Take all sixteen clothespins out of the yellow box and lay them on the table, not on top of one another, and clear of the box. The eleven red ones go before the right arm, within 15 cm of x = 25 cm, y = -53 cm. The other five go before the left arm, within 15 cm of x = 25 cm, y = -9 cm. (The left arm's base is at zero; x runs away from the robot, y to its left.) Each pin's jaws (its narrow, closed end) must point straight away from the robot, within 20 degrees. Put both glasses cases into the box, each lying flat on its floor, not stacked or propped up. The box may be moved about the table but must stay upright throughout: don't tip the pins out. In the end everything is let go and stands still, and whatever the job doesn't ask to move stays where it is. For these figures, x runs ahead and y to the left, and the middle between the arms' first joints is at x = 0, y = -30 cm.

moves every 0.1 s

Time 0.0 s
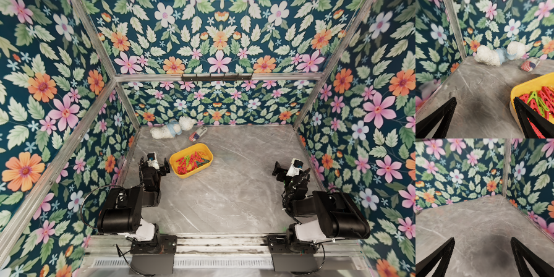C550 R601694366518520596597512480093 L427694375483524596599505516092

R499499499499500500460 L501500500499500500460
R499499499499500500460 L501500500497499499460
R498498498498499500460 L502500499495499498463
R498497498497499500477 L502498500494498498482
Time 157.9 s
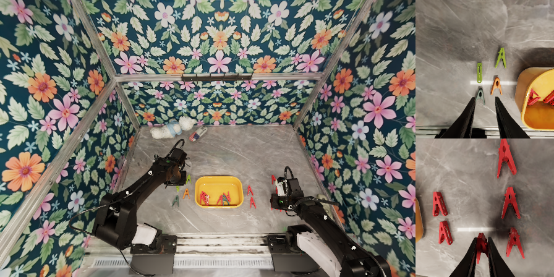C550 R580719325487593533598518490018 L460702344500598519600500501032

R504507508495503498490
R504503511497503498490
R504501514498503498490
R503499514499503498490
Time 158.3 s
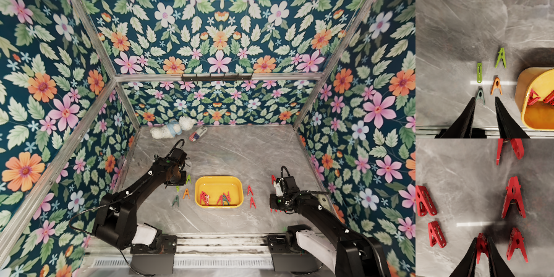C550 R581722324487596525598516488018 L460702344500598519600500501032

R504499513499503498490
R504501512498503498490
R504502512498503498490
R504500511499502498490
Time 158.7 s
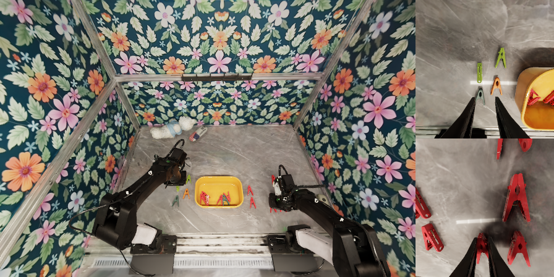C550 R580724324488597520598515487018 L460702344500598519600500501032

R504497511501502499490
R504497510502502499514
R504497510502503498511
R504497510502503498508
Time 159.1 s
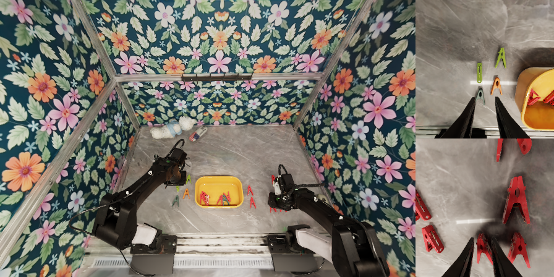C550 R581724325488597520598515486029 L460702344500598519600500501032

R503497509
R503498506
R502499503
R502500500
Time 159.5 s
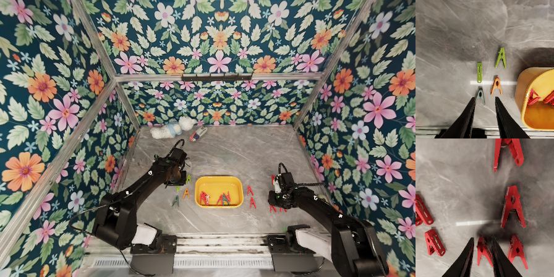C550 R581723327489597521598514485029 L460702344500598519600500501032

hold
hold
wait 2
R500496500503499501500
R500492500506499501500
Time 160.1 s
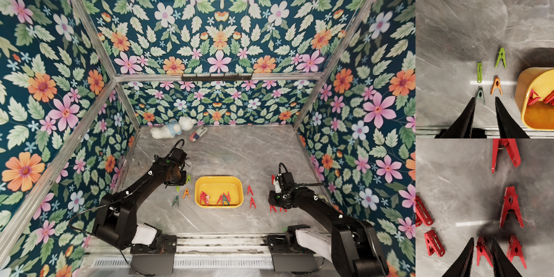C550 R581723327490597522598514484029 L460702344500598519600500501032

R499487500510499502500
R499487497510499502500
R497490492509499502472
R494491490508499501472
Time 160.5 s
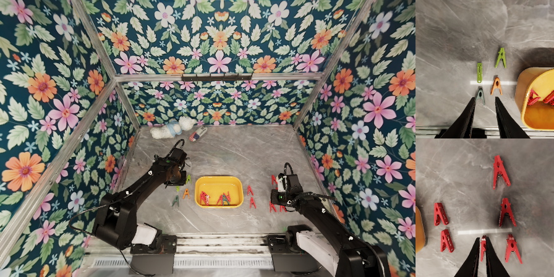C550 R581716330488592538597518486005 L460702344500598519600500501032

R488492490504499501490
R482494491
R480496493496501500500
R479493496496503500500
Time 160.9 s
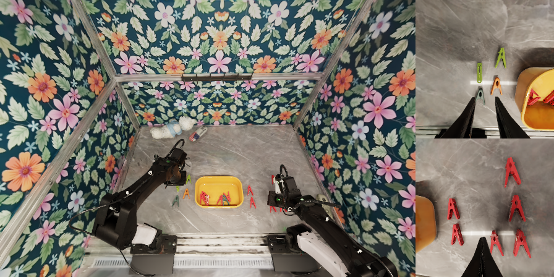C550 R575712328486590540598519490000 L460702344500598519600500501032

R478489500497504500500
R478488500498505500500
R476488499498505500500
R475487499498506500500
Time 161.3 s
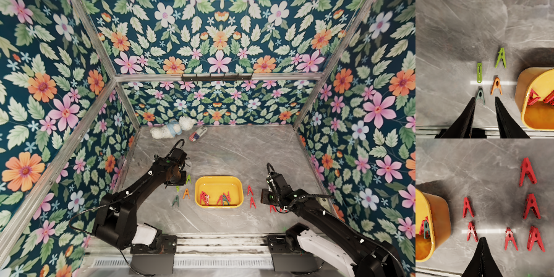C550 R566708328486591538597520489000 L460702344500598519600500501032

R472485500497506500500
R471484500497506499500
R467485500497506499500
R465487499497506499500
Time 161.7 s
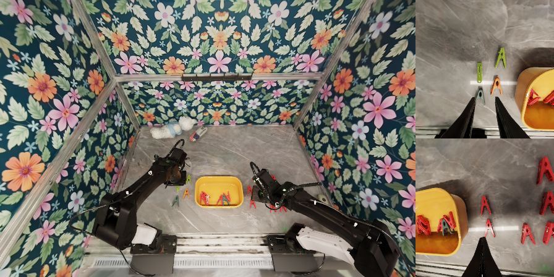C550 R554703329486593535597519487000 L460702344500598519600500501032

R477493498498506499500
R477497499498506499500
R474500498498506499500
R463500499497505499500
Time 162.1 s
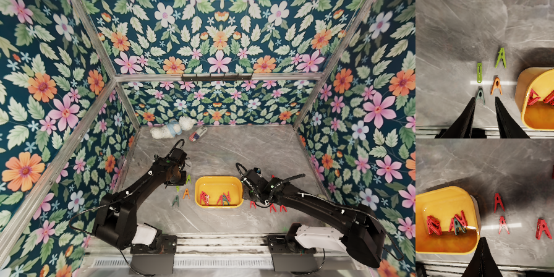C550 R544702329488594533597519482000 L460702344500598519600500501032

R459500500498504499500
R459500501498505500500
R460501500498505500500
R475501499498504499500
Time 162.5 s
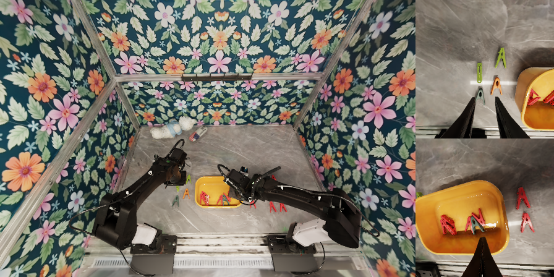C550 R529702330487594531596520479000 L460702344500598519600500501032

R475501498498503499500
R471501498498503498500
R464504498498502498500
R465507497497502497500
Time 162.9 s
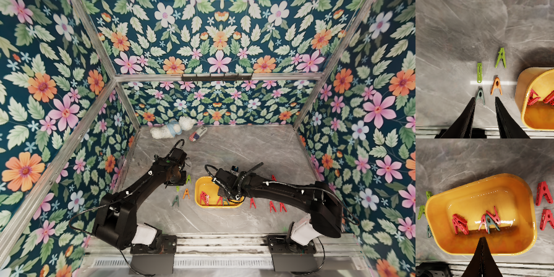C550 R519701331487595529595520477000 L460702344500598519600500501032

R480507497498502497500
R492514496497502494500
R500519495497501492500
R501523495497500491500
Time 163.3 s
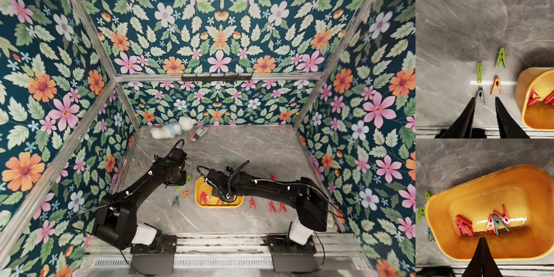C550 R513705331490596527595517474000 L460702344500598519600500501032

R502521494497499491500
R502515495498499493500
R502511496499499494500
R503511496499499494500
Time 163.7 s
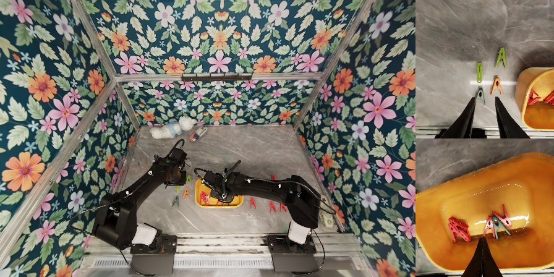C550 R513709331494597524595513473000 L460702344500598519600500501032

R503512495499499494500
R504513495498499494500
R504513495498499493500
R503510496499499494500
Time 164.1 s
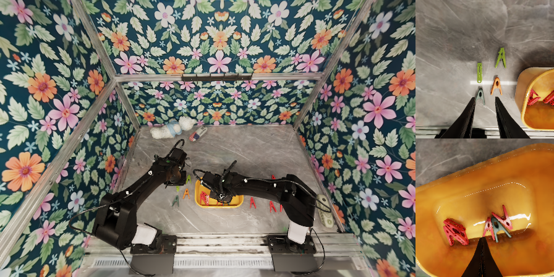C550 R513712331497597523596510472000 L460702344500598519600500501032

R504507496499499495500
R505505495500498496500
R505504495500498496500
R505504495500498496500
R505504495500498496500
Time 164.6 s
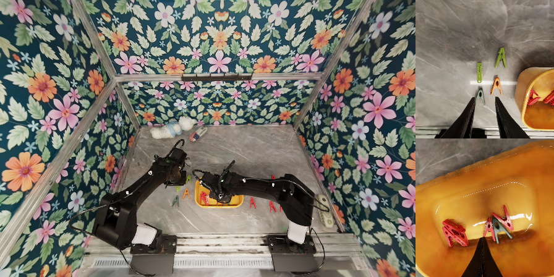C550 R512713331498597523596509473000 L460702344500598519600500501032

R505504495500499496500
R505504496499499497500
R505504497
R504503499
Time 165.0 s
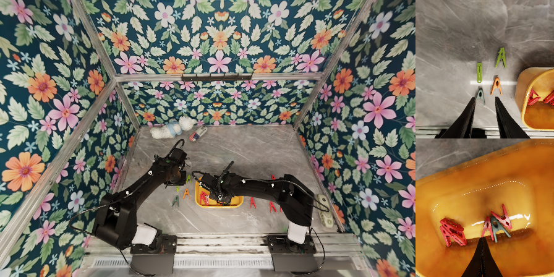C550 R513713330499597523596507473000 L460702344500598519600500501032

R503503499
R503503499
R502502499
hold
